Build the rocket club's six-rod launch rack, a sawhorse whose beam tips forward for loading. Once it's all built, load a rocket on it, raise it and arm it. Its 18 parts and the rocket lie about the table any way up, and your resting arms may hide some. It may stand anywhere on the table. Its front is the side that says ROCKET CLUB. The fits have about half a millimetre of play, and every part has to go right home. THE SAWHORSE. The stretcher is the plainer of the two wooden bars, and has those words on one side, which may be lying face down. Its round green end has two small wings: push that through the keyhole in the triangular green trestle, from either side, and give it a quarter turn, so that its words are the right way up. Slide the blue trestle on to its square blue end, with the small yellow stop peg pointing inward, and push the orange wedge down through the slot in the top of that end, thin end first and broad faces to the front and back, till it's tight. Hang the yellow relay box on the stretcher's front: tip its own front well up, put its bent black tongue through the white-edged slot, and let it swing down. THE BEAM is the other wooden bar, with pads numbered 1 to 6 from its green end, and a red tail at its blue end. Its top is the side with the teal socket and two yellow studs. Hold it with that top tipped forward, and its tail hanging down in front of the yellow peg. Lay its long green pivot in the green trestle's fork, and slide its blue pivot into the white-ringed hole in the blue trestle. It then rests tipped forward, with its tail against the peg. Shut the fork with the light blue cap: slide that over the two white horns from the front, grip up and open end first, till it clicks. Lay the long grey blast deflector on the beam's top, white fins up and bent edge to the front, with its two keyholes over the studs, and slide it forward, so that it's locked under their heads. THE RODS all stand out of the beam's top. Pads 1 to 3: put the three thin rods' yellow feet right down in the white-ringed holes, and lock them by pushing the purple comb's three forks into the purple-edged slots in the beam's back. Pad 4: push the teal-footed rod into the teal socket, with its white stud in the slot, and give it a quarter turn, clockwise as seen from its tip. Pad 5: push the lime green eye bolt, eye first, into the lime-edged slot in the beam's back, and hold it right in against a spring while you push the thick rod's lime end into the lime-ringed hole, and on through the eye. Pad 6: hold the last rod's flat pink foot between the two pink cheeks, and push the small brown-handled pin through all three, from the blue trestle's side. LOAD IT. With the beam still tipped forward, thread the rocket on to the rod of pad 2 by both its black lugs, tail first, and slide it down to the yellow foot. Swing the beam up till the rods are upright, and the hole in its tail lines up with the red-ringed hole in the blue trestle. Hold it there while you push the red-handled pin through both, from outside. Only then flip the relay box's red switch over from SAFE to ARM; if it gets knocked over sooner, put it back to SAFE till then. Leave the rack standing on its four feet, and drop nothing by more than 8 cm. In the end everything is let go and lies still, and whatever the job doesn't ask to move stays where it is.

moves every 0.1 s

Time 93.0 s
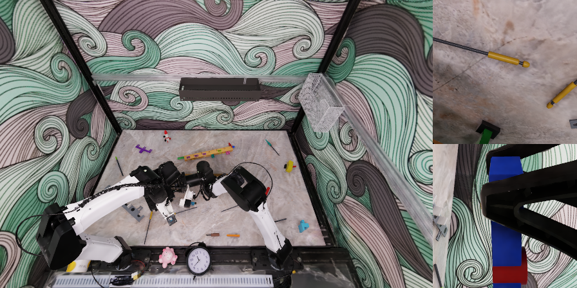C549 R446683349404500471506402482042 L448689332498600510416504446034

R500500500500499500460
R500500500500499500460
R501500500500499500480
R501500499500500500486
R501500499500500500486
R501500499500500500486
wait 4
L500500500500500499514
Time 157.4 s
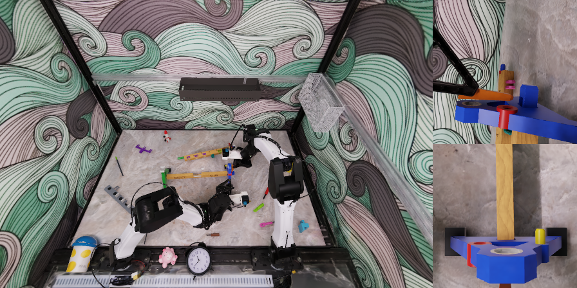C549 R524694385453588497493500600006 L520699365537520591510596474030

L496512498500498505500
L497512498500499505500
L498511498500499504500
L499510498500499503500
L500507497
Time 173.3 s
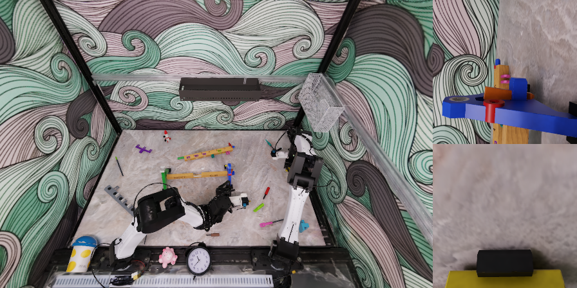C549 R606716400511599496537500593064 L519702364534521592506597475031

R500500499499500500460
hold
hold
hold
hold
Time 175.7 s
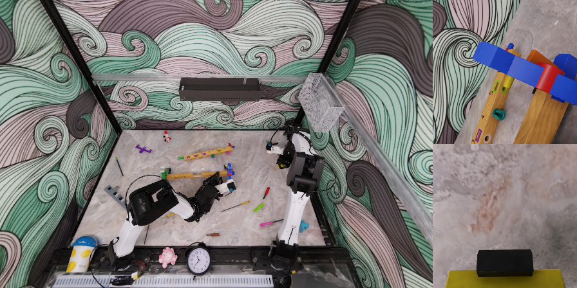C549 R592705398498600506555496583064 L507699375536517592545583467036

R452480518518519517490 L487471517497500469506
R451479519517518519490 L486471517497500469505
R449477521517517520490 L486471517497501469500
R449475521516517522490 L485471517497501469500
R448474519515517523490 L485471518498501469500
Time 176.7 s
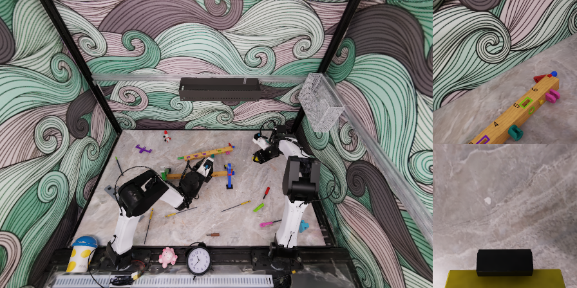C549 R558699403462587531581515556064 L493688390537504593587534464046

R445469517507510529490 L484472516498501471500
R444467517506509529490 L484473516498501471506
R444467515505508530490 L484472516498500471506
R444466514503506530490 L484471517498500471505
R444465514502504530490 L484470518498500471500
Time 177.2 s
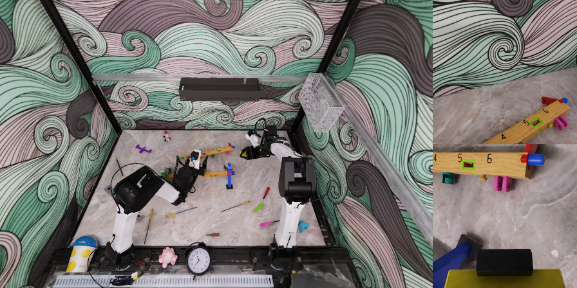C549 R540695406442573535579541545064 L485685397535500594594502465053

R459468512503502523490 L490471513500501478500
R459471510501501523490 L497473508502501485500
R456473510499500524490 L502476503504502490500
R463478509500499519490 L504478502504502494500
R458480508498498521490 L504479502505502495500
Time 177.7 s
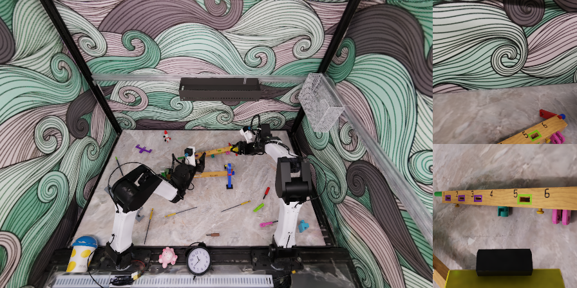C549 R528689408429561535570558541064 L482683399534498594593489466053

R455481510496497522490 L503480502505501496500
R465483510498497519490 L502482501504501497500
R460480510497496520490 L501487501503500498500
R457476510496495521490 L500493500
R450473512494493523490
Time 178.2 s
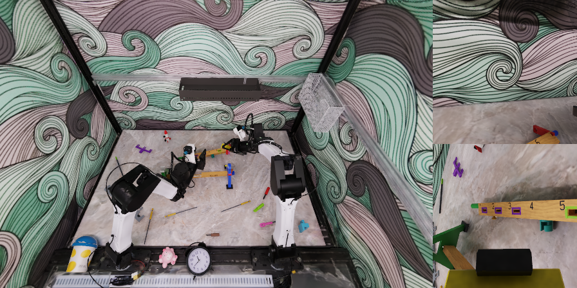C549 R516688409418550529557575533064 L483677400535492594593486465053

R445474510492491524490 L500503500
R460478506495492519490 L500503500
R465479504494492517490 L500503500
R469479504494492516490 L499503500
R468478506495492515490 L500503500
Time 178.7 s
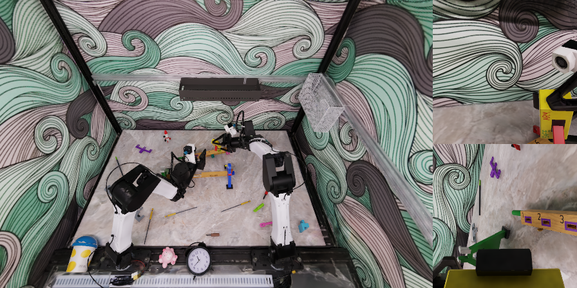C549 R502684412409536518540588525064 L483677400535492594593486465053

R473483501498492512490 L500503500
R476486499498492511490 L500503500
R479486501499493510490 L499503500
R480486503500493509490 L500503500
R481487501501493508490 L500503500
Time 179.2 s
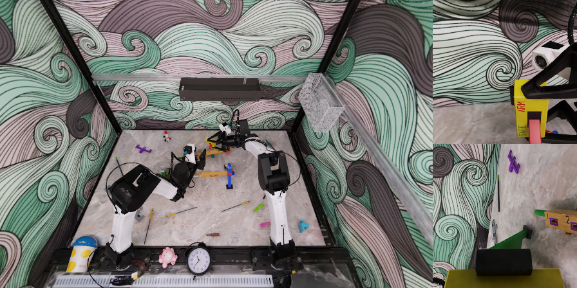C549 R494682413405528510530594518064 L483677400535492594593486465053

R482487500501493508490 L500503500
R483488499501494508490 L500503500
R484489500501494507490 L500502500
R484489500501494507490 L500502500
R486490500503494506490 L500502500
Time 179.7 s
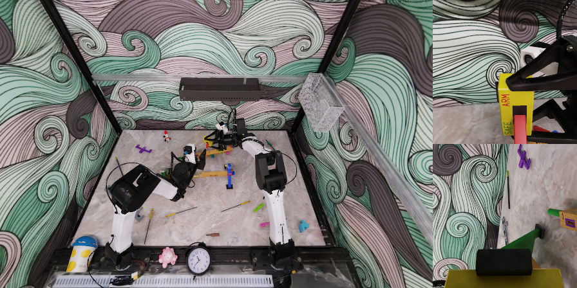C549 R490680413403525507525596514064 L483677400535492594593486465053

R489491499504495505490 L500502500
R492492499504496505490 L500502500
R493492499505496504490 L500502500
R493492500505496504490 L500502500
R493493499505496504490 L500502500
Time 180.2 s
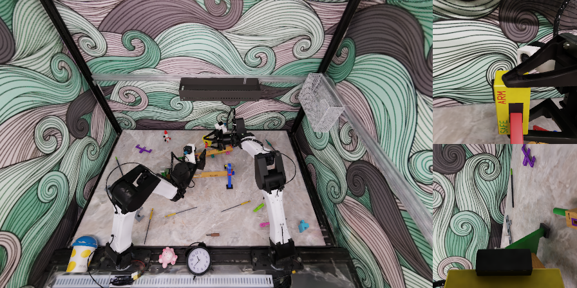C549 R489679413403523505523596514064 L483677400535492594593486465053

R494494500505497503490 L500502500
R495496499504498502490 L500502500
R498497500503499502490
hold
hold
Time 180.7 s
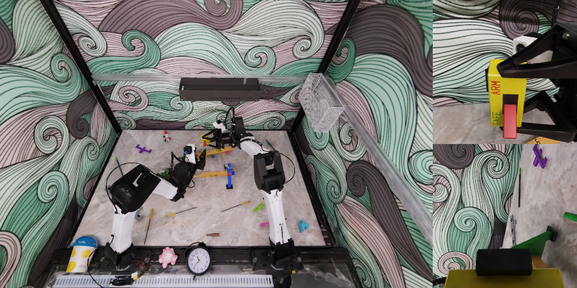C549 R487677413402519503519596520064 L483677400535493594593486465053

R501503500
R501504500
R502505499
R502505499
R501504500
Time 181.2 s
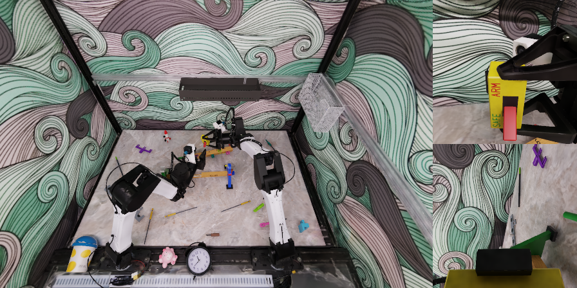C549 R487678413402519503519596519064 L483677400535493594593487465053

hold
hold
hold
L505500510500501501500
L509499519500501502500
L509498520
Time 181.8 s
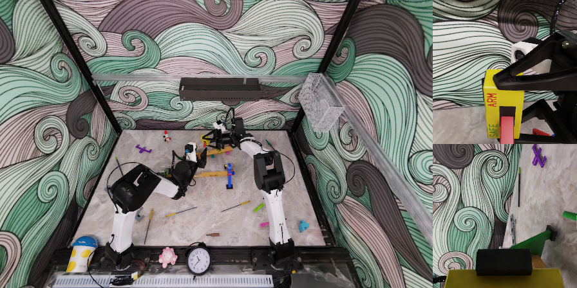C549 R487678413402519503519596519064 L485676402535492593593487464053

L508501521
L507505519
L507506519
L505505514
L504505512
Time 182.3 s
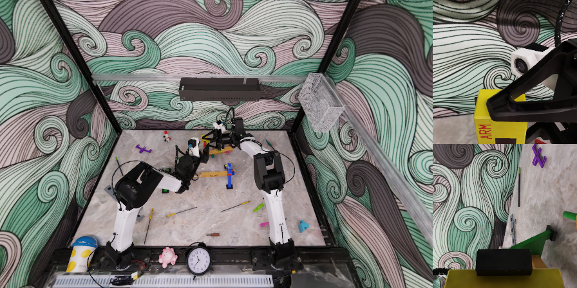C549 R487678413402519503519596519064 L487676408535492593593487465053

L503504511
L504503512
L503503512
L504503512
L504503512
